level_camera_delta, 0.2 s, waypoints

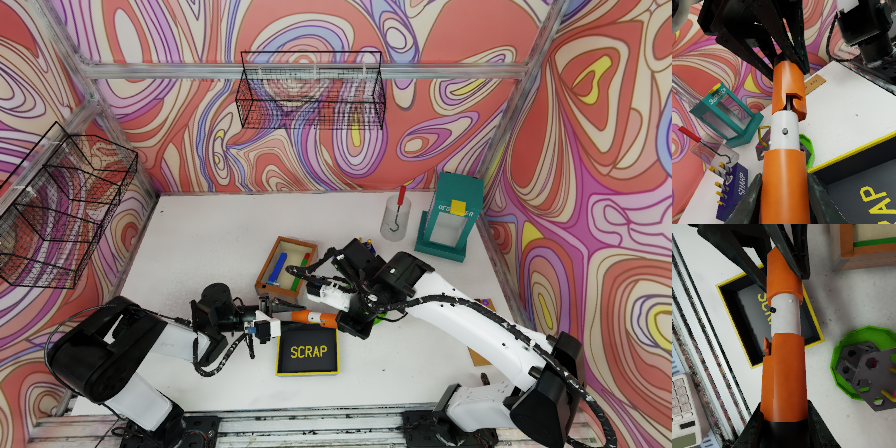R 21 689 298, -36 93 7, 36 7 93, 28. L -81 729 331, 99 6 8, 3 62 -79, 27. Camera 874, 0 77 64, 100 0 0

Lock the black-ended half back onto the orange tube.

R500496501502499502472 L501497500502501499473
